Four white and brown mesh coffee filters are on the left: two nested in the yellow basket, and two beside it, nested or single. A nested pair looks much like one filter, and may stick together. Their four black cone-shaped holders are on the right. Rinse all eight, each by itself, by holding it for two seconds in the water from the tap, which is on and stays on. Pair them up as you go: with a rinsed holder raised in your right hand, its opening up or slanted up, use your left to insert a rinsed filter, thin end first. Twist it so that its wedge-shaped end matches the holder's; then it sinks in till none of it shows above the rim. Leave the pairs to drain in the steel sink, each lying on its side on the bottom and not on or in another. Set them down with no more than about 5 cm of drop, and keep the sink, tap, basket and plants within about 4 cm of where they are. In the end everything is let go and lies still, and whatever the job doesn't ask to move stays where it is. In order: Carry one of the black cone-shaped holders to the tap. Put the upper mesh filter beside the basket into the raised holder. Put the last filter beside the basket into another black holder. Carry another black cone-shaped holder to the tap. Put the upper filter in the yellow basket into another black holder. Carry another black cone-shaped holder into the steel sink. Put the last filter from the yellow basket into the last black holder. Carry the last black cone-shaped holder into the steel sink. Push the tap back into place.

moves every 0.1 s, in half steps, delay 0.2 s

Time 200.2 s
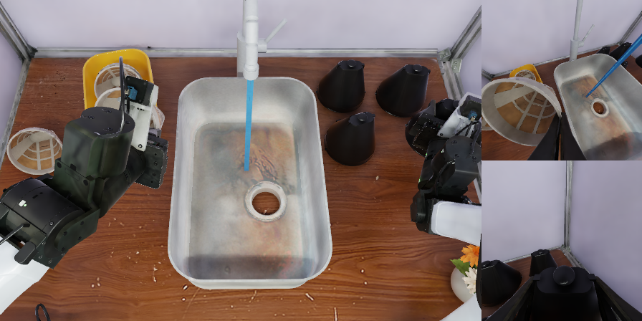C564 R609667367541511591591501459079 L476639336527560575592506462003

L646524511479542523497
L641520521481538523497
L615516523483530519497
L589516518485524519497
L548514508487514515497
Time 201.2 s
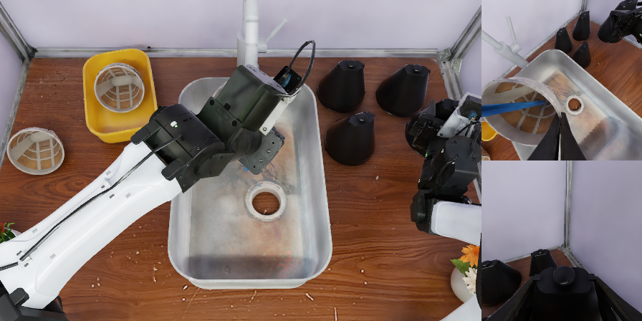C564 R609667367541511591591501459079 L513644340536576554573512433003

L504506500
L504506500
L504506500
L502506500
hold
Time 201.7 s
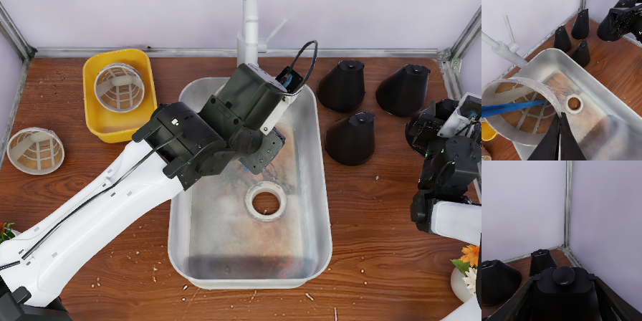C564 R609667367541511591591501459079 L513644340536577552572512432003

hold
hold
hold
R496492502498498504490
R490486502498496506490
R474466499493490514490
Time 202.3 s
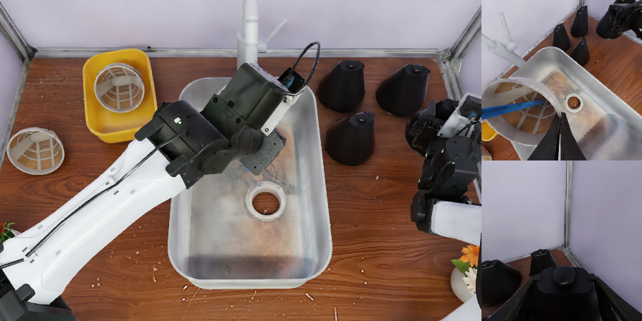C564 R609668367541513590591501459079 L513645340536578551572512431003

R460436498495484522490
R436402497495478532490
R416388498490472540490
R400400491482468545490
R395422479472466549490
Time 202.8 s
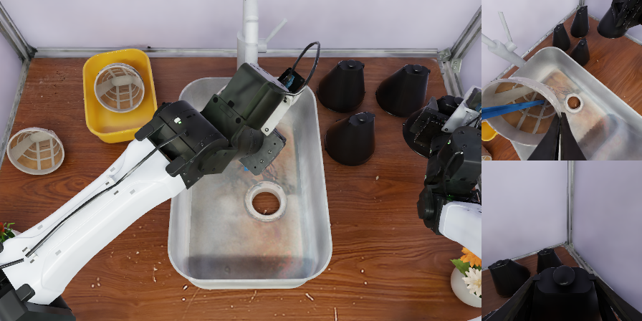C564 R604656366534519592593510464079 L513645340536578551572512431003

R391446467462468552490
R388458457458468552490
R382462447456470552490
R381462436456470552490
R377466430454472552490
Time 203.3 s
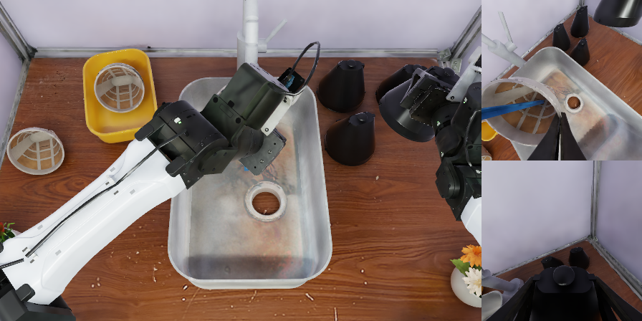C564 R583638363506540591592534479079 L513645340536578551572512431003

R375470424452472552490
R373482424450474552490 L490500492
R371494426446476550490 L483498479
R373516436440480547490 L460488450498498498497
R373530442434482547490 L439470425
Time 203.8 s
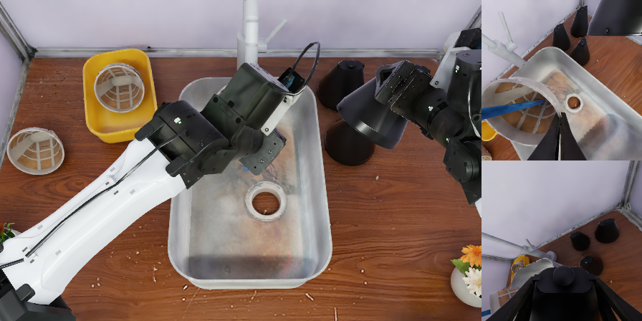C564 R562630354480557580583553483079 L513645340536578551572512431003

R380540452432486545490 L426430401500498494497
R384542461432490543490 L423406388500500494497
R389546473432496541490 L423402390496500498497
R393548481432500539490 L423414394494500504497
R400552495430506537490 L436432415492500506497
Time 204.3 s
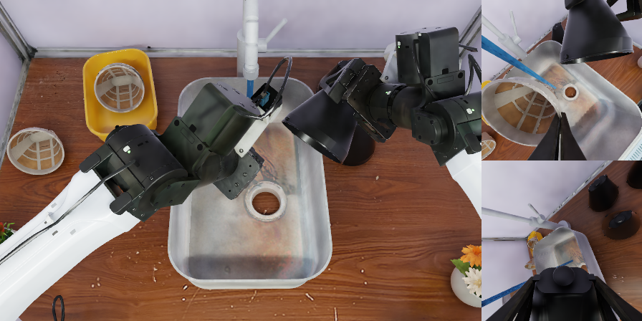C564 R540638351458575552571563467079 L503633324539577551571510430003

R406552504430510535490 L441452429492500508497
R413552510433512531490 L452478452492498510497
R421550510433514529490 L463496468494496510497
R434538505441512523490 L475504479496496508497
R446528500449510520490 L481504485498496504497
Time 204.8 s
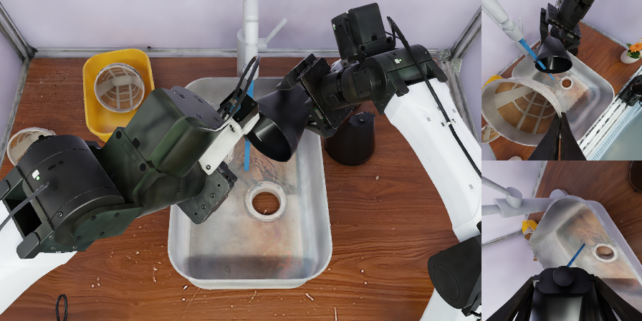C564 R522653360446581522555554437079 L496622313539579548570509429003

R463512484461506516490 L484500489
R473500477469504513490 L484498491
R483492471480502509490 L486498491
R485486473486500507490 L490500494
R487488473488498505490 L494504496
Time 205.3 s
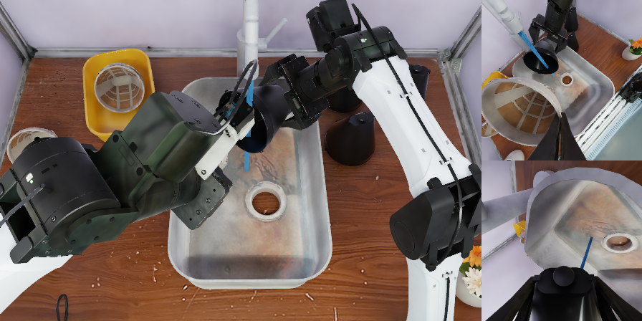C564 R517657363442581513548546426079 L494622312538579548570509430003

R489488475490496506490 L500508500
R489488475492496506490 L502506502
R487488477492496506490
R489490479494496504490
R493490486496496502490
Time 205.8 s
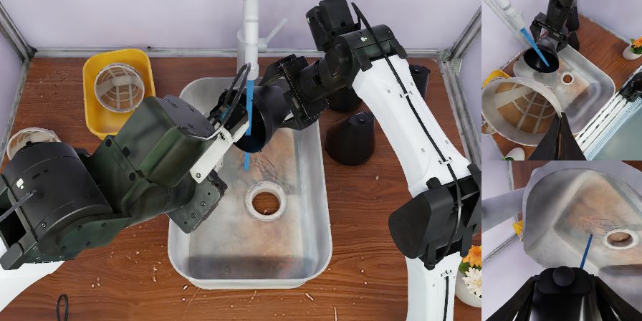C564 R516657361441580510547544424079 L493622311537579548571509430003

R496494492
hold
R502506500
R502506502
R502506504
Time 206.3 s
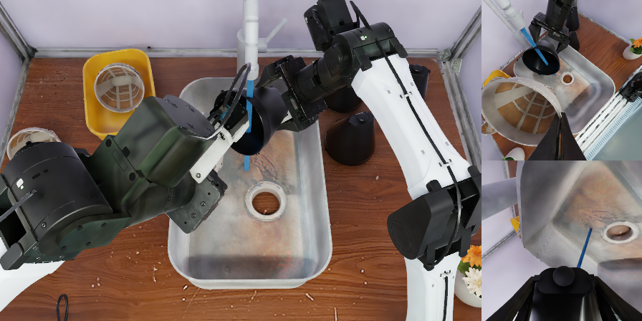C564 R516655360440580508548544424079 L493622311537579548571509430003

R502506504
R502504502
hold
hold
hold
R500498500
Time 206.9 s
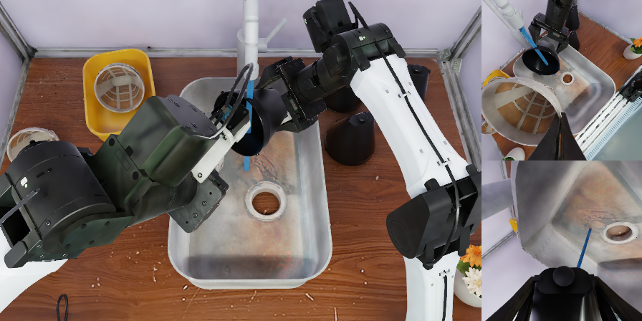C564 R516656360440580507548543424079 L494623311537579548571509430003

hold
R485494485496492506490
R469490469491486512490
R447494437479474523490
R430500411466466532490
R433518395448468540490
R443538387434474543490
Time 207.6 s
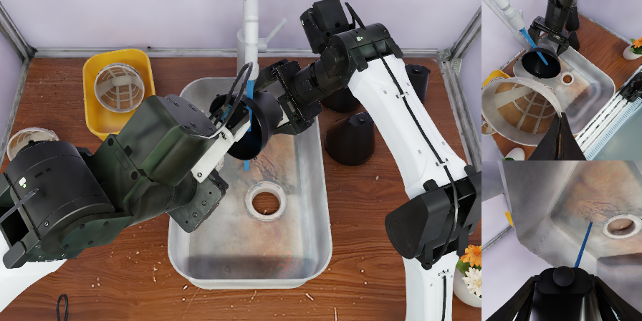C564 R510654355434575498551543426079 L494622311537579548571509430003

R462546402424486539490
R474534421424494537490
R480510449437500531490
R490502463443504523490
R497496474457506514490
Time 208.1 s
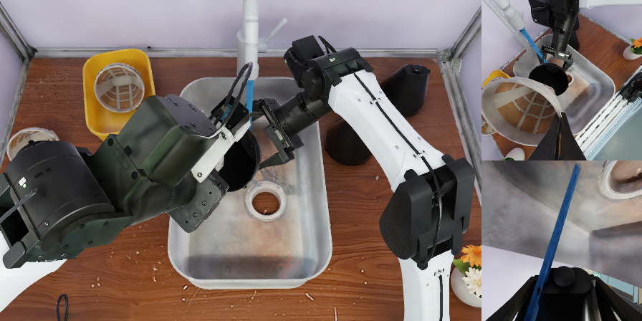C564 R503664339421551465552523417079 L494622311537579548571509430003

R499494480470504509490
R503492484478504505490
R505494488482504503490
R504496490482504503490
R504498490482504501490
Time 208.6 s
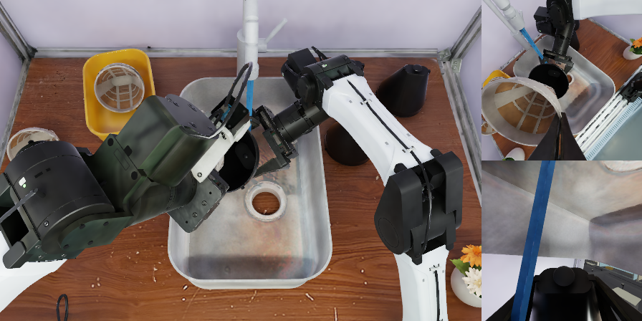C564 R502664338419544461551518416079 L494622311537579548571509430003

R504498492486504501490
R504500494490502500490
R502500496
hold
hold
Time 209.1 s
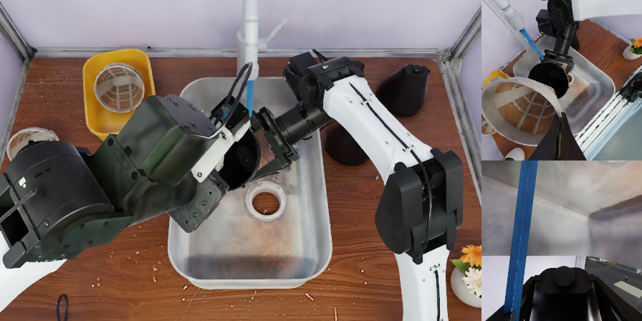C564 R503663336418540459549511414079 L494622311537579548571509430003

hold
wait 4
L506508504
L514516509500500502497
L527540517
L541564528498500506497
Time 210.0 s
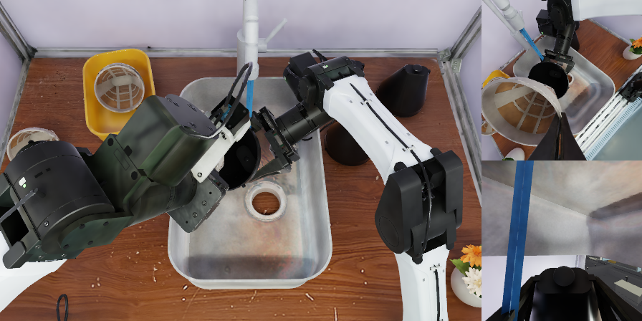C564 R503663336418540459549511414079 L494623312538579548571509430003

L544582534498500506497
L548582538
L541570532
L535554530
L529538525504500496497
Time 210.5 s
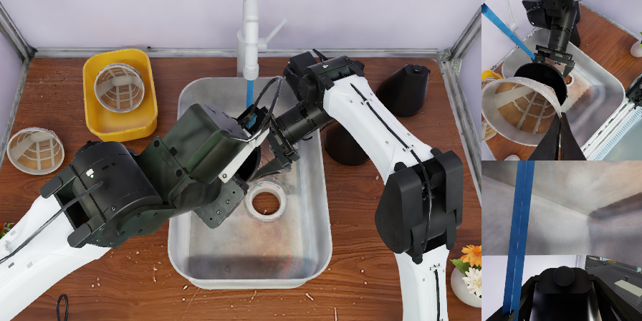C564 R503663336418540459549511414079 L500637316534582546570510429003

L523532523
L515524517
L510522510
L506518504500500502514
L502516502500500502513
